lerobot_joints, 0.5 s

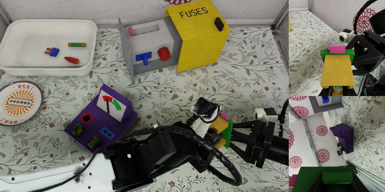R joints -20 51 32 -49 -71 38, 199 -208 180, 45 85 -29, -33 -15 -93, 40. L joints -69 96 63 9 -6 -25, 187 -162 206, 42 -82 -39, -76 -55 35, 15. Camera 15 5 708, 49 -1 -87, -1 -100 0
{"right_j1.pos": -20.5, "right_j2.pos": 51.0, "right_j3.pos": 32.1, "right_j4.pos": -49.2, "right_j5.pos": -71.5, "right_j6.pos": 38.1, "right_grip.pos": 42, "left_j1.pos": -69.0, "left_j2.pos": 95.7, "left_j3.pos": 63.1, "left_j4.pos": 8.7, "left_j5.pos": -6.3, "left_j6.pos": -25.5, "left_grip.pos": 16}

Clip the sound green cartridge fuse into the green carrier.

{"right_j1.pos": -20.6, "right_j2.pos": 50.5, "right_j3.pos": 31.9, "right_j4.pos": -48.6, "right_j5.pos": -71.6, "right_j6.pos": 39.0, "right_grip.pos": 0, "left_j1.pos": -69.0, "left_j2.pos": 95.9, "left_j3.pos": 63.1, "left_j4.pos": 9.6, "left_j5.pos": -6.2, "left_j6.pos": -25.5, "left_grip.pos": 38}
